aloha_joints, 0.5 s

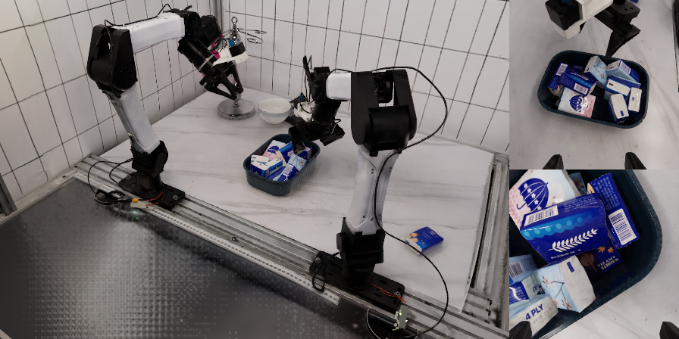R joints 39 94 71 -45 -3 -15, 287 -54 120, 26 28 -92, 82 -57 6, 88. L joints -3 76 75 -74 47 70, 246 170 246, 13 -75 -65, -98 -18 0, 44. Camera -589 -391 718, 69 41 -59, 52 -86 1
[-0.051, 1.334, 1.306, -1.287, 0.824, 1.227, 0.49, 0.689, 1.637, 1.240, -0.781, -0.054, -0.264, 0.99]

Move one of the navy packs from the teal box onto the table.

[-0.051, 1.334, 1.306, -1.287, 0.824, 1.227, 0.50, 0.726, 1.784, 1.404, -0.774, -0.120, -0.425, 1.00]
